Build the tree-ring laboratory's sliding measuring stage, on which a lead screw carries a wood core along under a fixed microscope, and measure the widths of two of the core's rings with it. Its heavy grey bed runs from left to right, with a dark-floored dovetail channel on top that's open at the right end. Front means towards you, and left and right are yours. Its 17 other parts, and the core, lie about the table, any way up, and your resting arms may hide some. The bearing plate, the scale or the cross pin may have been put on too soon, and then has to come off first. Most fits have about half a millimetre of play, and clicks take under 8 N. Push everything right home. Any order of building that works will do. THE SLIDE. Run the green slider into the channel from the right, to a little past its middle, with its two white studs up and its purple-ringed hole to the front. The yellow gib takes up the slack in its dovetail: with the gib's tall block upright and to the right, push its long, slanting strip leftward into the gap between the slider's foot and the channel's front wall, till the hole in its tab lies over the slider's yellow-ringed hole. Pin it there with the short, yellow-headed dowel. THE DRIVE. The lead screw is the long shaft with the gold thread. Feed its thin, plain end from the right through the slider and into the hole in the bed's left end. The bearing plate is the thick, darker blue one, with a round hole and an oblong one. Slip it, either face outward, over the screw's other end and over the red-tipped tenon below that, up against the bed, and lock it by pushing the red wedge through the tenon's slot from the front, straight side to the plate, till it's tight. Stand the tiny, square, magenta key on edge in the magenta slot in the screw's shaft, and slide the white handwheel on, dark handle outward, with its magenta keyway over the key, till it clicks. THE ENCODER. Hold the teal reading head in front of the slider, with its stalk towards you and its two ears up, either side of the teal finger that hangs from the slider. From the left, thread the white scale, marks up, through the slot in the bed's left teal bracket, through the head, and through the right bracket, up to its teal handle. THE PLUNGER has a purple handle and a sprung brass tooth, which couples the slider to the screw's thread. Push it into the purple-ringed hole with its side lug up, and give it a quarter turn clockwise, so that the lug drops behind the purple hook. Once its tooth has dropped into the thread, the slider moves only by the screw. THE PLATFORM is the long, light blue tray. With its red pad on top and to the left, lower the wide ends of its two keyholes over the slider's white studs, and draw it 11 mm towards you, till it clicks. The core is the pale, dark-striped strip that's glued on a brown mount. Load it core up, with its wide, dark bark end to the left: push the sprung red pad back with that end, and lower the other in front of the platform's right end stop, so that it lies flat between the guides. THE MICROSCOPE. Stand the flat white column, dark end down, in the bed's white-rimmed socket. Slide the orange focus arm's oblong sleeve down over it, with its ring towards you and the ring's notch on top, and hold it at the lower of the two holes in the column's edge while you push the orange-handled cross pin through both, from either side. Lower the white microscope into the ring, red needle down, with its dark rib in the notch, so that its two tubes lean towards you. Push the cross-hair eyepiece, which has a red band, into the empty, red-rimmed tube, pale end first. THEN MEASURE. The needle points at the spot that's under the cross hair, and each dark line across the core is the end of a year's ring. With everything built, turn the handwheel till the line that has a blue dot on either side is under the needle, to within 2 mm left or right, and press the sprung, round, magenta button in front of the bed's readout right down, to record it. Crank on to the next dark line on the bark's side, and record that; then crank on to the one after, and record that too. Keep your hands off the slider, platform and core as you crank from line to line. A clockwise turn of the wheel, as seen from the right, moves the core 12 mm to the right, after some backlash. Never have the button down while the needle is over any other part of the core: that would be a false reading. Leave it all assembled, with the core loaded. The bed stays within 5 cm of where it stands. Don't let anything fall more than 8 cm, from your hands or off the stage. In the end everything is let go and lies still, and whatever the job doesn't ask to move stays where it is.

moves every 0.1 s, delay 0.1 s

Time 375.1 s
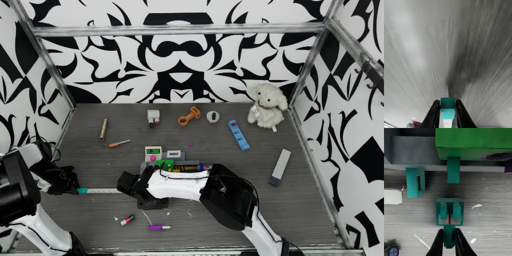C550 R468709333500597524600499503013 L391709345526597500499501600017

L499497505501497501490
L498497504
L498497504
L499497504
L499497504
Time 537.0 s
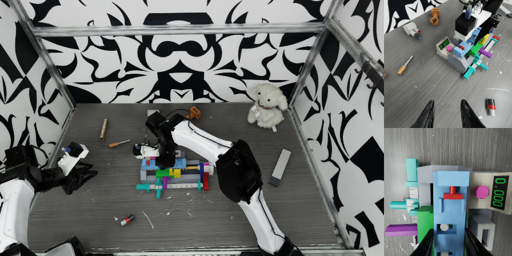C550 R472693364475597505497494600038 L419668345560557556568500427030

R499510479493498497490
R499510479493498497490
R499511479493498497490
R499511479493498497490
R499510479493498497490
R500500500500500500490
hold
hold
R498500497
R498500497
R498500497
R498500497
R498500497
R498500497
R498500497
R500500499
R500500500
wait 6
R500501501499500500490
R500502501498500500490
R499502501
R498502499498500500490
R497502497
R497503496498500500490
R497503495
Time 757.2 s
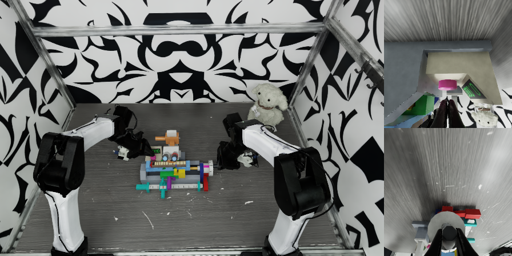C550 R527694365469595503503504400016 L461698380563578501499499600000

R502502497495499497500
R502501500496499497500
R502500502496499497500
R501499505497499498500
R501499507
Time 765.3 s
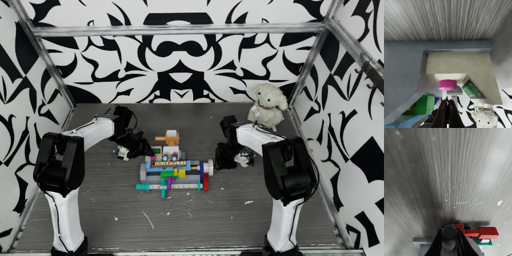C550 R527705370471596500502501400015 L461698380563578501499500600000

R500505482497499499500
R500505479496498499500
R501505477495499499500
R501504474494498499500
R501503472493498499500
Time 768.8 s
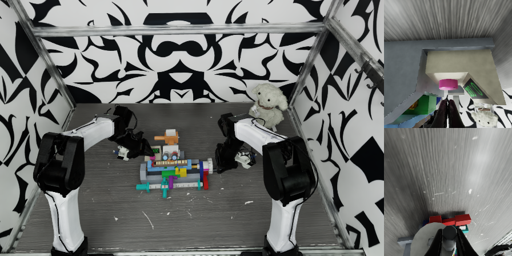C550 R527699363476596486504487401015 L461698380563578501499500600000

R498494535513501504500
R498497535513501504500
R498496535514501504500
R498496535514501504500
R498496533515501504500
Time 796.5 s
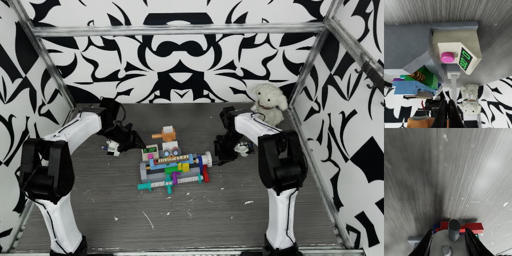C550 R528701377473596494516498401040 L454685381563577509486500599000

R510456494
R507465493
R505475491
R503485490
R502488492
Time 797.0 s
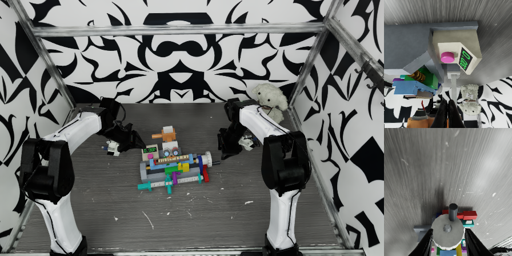C550 R530693378473596494516498401040 L454685381563577509486500599000

R501488494
R501488495
R501489496
R501492498
R500497498
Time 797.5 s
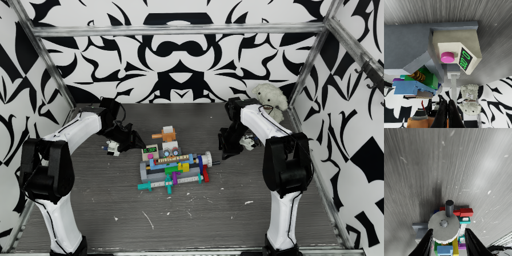C550 R531690376473596494517498401040 L454685381563577509486500599000

hold
hold
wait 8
L500500499500500500540
L500500499500500500540
L500500499500500500526
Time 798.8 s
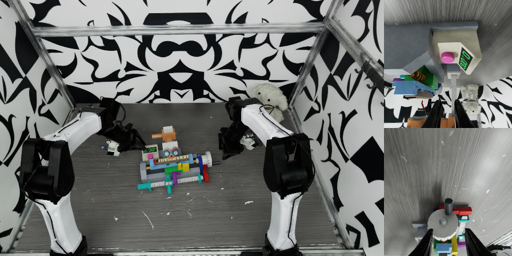C550 R531689376473596494517498402040 L454685381563577509486500599026

hold
hold
hold
hold
hold
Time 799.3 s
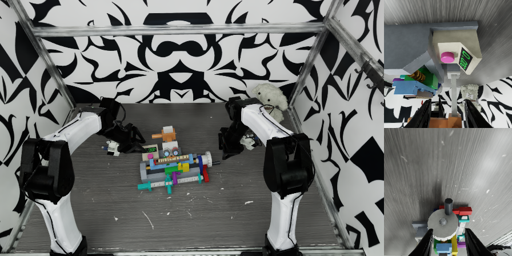C550 R531689376473596494517498402040 L454685381563577509486500599039

hold
hold
hold
hold
hold
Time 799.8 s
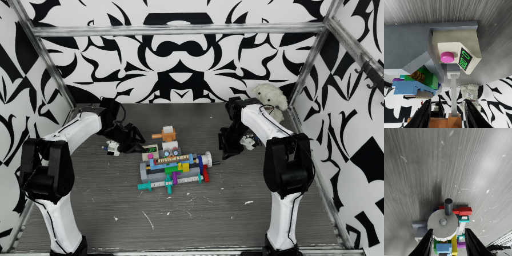C550 R531689376473596494517498402040 L454685381563577509486500599039

hold
hold
hold
hold
hold
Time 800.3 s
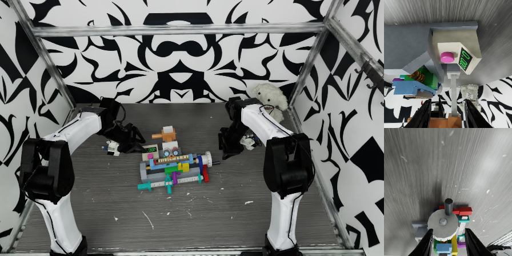C550 R531689376473596494517498402040 L454685381563577509486500599039

done
